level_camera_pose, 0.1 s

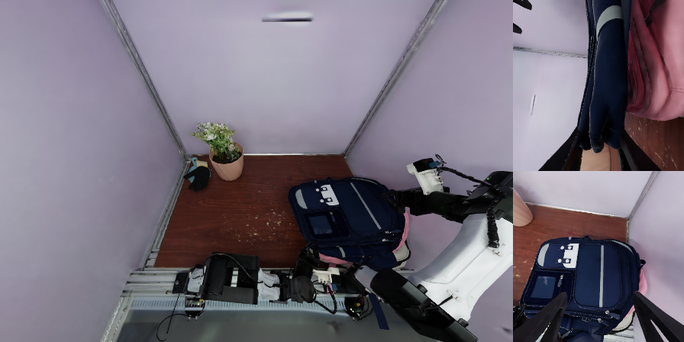R 459 430 261, -9 69 72, 99 -3 15, 86. L 219 651 164, 54 3 84, 6 100 -8, 35. Camera 790, -1 77 64, 100 1 0
R615607315491569572599497515086 L555663291554503584506600492035

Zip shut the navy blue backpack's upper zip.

R616609314496571570600502504078 L553669292552510585491599494000
